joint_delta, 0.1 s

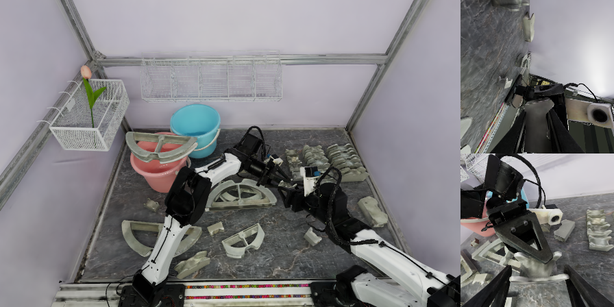R joints 24 57 25 10 -8 18, 300 -149 162, 79 49 -38, 37 -86 -34, 72. L joints -38 136 110 -26 76 -54, 325 -142 153, -47 -87 -18, 14 -27 95, 31. Camera -122 62 864, 64 -1 -77, -1 -100 0

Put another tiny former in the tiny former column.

R499501498502501500460 L500498499501499497469
